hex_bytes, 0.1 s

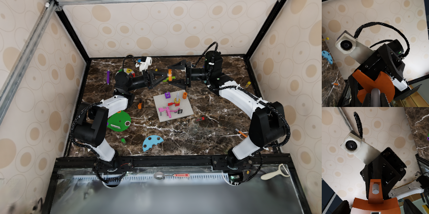R 34 606 486, -99 10 6, 6 90 -44, 72. L 3 611 487, 97 -17 17, -11 -95 -31, 11. Camera 923, -2 88 47, 100 2 0

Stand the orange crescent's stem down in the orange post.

8037F680180B81E7FA478800800800800800800FFF
